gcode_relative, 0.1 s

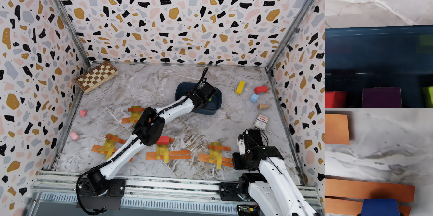R 115 -303 30, 15 -1 -99, -3 -100 1, 29. L 486 -144 24, 70 -13 -70, -21 -98 -3, 40. Camera -143 18 893, 54 3 -84, 3 -100 -2

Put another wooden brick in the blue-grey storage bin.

T1 G91 G1 X4.5 Y1.5 Z16.7 A0.0 B-0.4 C-0.1 S17.3
T2 G91 G1 X-8.3 Y7.4 Z27.1 A-0.2 B-0.2 C0.2 S39.4
